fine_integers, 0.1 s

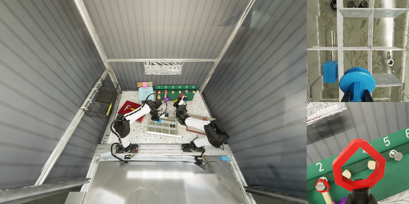R 393 -204 242, 98 -21 2, -19 -94 -29, 16. L 225 11 137, -7 -32 -95, -99 16 2, 16. Camera -147 49 897, 61 1 -79, -1 -100 -2
39290,-20419,24185,-20887,5391,-21953,1618,22525,1098,13748,18617,-21722,2835,1617

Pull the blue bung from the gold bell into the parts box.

41290,-19758,23052,-24169,2250,-22548,0,22496,1081,13757,18617,-21722,2835,0
